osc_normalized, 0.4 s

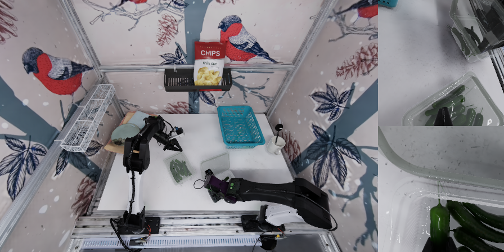R 152 -80 36, 34 16 -93, 49 -87 2, 11. L 357 105 124, -33 -79 -52, -91 11 41, 0. Camera -107 60 898, 64 -1 -77, -2 -100 0

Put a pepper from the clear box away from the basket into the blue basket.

[0.003, 0.000, 0.244, 0.001, 0.009, 0.005, 0.79, 0.000, 0.000, 0.000, 0.000, 0.000, 0.000, 1.00]
